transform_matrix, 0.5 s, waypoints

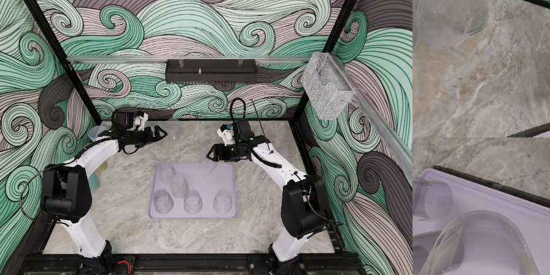R 373 -92 165, 30 62 -73, 33 -78 -53, 71. L 476 166 167, 56 -53 -64, -12 -81 57, 96. Camera -129 -58 877, 65 0 -76, 0 -100 -1
right matrix: 0.895 0.330 0.301 0.373 0.080 -0.782 0.618 -0.092 0.439 -0.529 -0.726 0.165; gripper: 0.071
left matrix: 0.821 -0.123 0.558 0.476 0.241 -0.810 -0.534 0.166 0.518 0.573 -0.635 0.167; gripper: 0.096

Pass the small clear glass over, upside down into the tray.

right matrix: 0.869 0.397 0.295 0.369 0.299 -0.897 0.326 -0.116 0.394 -0.196 -0.898 0.143; gripper: 0.055
left matrix: 0.743 -0.321 0.588 0.514 -0.110 -0.924 -0.366 0.208 0.661 0.207 -0.722 0.145; gripper: 0.097
